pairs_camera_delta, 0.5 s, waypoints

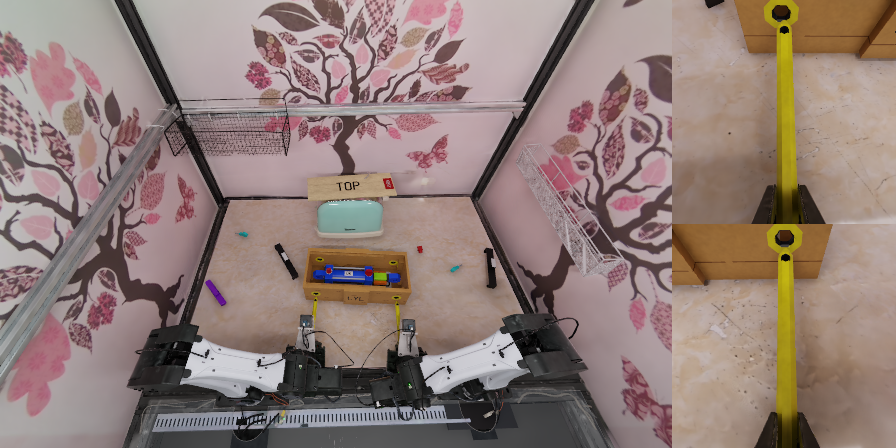R 188 352 781, 5 -9 99, 100 4 -5, 12. L -74 343 790, 7 -10 99, 100 3 -6, 12. Camera 888, -1 -64 -77

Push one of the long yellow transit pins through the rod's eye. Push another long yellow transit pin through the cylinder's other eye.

R: position x=+0 y=-5 z=+5 rotation rx=+0.0 ry=+0.0 rz=+0.1 grip=-12 | L: position x=-1 y=-6 z=+6 rotation rx=-0.2 ry=-1.1 rz=+0.7 grip=-12
